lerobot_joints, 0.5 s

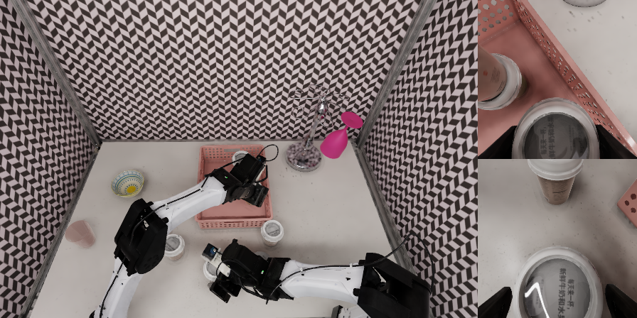R joints 64 83 37 -1 1 0, 164 22 59, 30 59 -74, 89 -45 0, 93. L joints -46 127 108 -36 -8 -10, 418 -84 102, 50 -31 -81, -54 -84 -1, 72. Camera -104 -26 884, 64 -1 -76, -1 -100 1
{"right_j1.pos": 63.7, "right_j2.pos": 83.4, "right_j3.pos": 36.7, "right_j4.pos": -0.8, "right_j5.pos": 0.7, "right_j6.pos": 0.0, "right_grip.pos": 100, "left_j1.pos": -45.7, "left_j2.pos": 127.3, "left_j3.pos": 108.3, "left_j4.pos": -35.8, "left_j5.pos": -8.1, "left_j6.pos": -9.9, "left_grip.pos": 77}

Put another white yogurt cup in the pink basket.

{"right_j1.pos": 63.5, "right_j2.pos": 84.4, "right_j3.pos": 37.6, "right_j4.pos": 0.6, "right_j5.pos": 0.4, "right_j6.pos": -0.1, "right_grip.pos": 100, "left_j1.pos": -45.1, "left_j2.pos": 128.4, "left_j3.pos": 103.6, "left_j4.pos": -29.4, "left_j5.pos": -7.5, "left_j6.pos": -9.6, "left_grip.pos": 74}
